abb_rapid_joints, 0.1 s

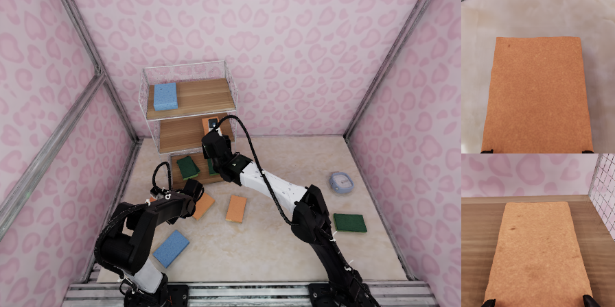R joints 50 132 124 -13 37 12, 494 121 263, 93 18 -31, 19 -98 1, 54. L joints -19 94 45 -29 -44 -74, 305 321 47, 35 61 -71, 86 -51 0, 54. Camera -113 57 894, 64 0 -77, -1 -100 -1
T_ROB_R: MoveAbsJ [50.0,132.5,124.2,-12.8,37.0,11.9], vmax, fine, tool0;
T_ROB_R: g_MoveTo 53.9;
T_ROB_L: MoveAbsJ [-19.2,93.7,44.6,-28.9,-43.6,-73.6], vmax, fine, tool0;
T_ROB_L: g_MoveTo 54.2;

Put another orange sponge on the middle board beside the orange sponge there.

T_ROB_R: MoveAbsJ [49.9,132.5,124.6,-13.0,37.6,12.2], vmax, fine, tool0;
T_ROB_R: g_MoveTo 13.6;
T_ROB_L: g_MoveTo 13.5;
